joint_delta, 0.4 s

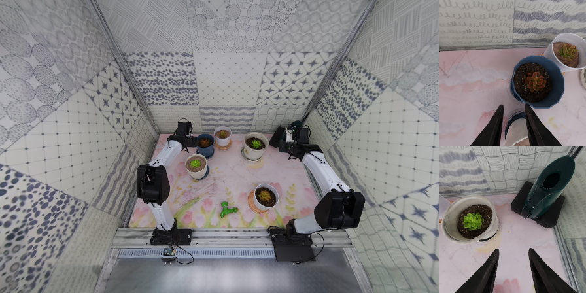R joints -2 87 76 -35 3 3, 430 -322 229, 69 -7 -72, -10 -100 0, 45. L joints -8 107 90 -31 -1 -4, 504 235 179, 64 -10 -77, -8 -99 5, 36. Camera -98 55 887, 62 0 -78, 0 -100 0

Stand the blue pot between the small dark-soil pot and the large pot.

R363315381396445438501 L498505505507494495499
